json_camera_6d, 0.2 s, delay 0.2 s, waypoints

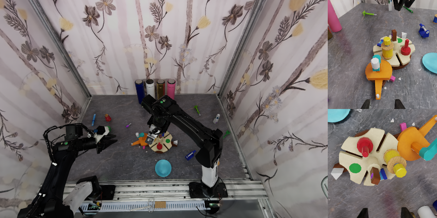R -33 115 760, -11 54 84, -90 -41 15, 33. L -263 158 734, 82 -6 56, 42 74 -53, 25. Camera 877, 0 -64 -77
{"right": {"position": [-0.033, 0.115, 0.760], "rotation": [-0.422, 0.737, -0.528, -0.900, -0.411, 0.147], "gripper": 0.033}, "left": {"position": [-0.263, 0.158, 0.734], "rotation": [0.381, -0.672, -0.635, 0.419, 0.738, -0.529], "gripper": 0.025}}

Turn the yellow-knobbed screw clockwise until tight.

{"right": {"position": [-0.057, 0.120, 0.796], "rotation": [-0.353, 0.737, -0.577, -0.935, -0.306, 0.182], "gripper": 0.034}, "left": {"position": [-0.264, 0.158, 0.735], "rotation": [0.384, -0.672, -0.633, 0.415, 0.738, -0.532], "gripper": 0.026}}
